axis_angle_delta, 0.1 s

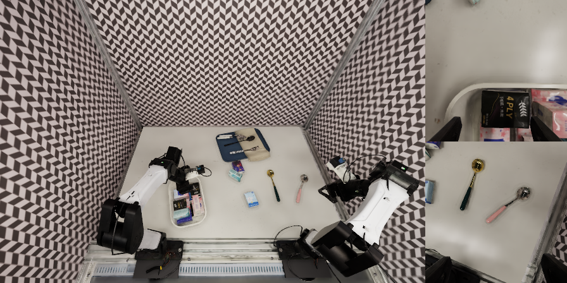R 183 -395 233, 44 20 -88, 38 -92 -2, 89. L 263 171 110, 13 -48 -87, -97 -23 -1, 68. Camera -113 69 885, 63 0 -77, 0 -100 -1

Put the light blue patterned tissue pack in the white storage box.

right position: 0.0 0.0 0.0; rotation: 0.65 -0.73 0.19 0.1
left position: -1.4 -4.9 4.0; rotation: 0.14 0.14 0.98 15.2; gripper: 6.8
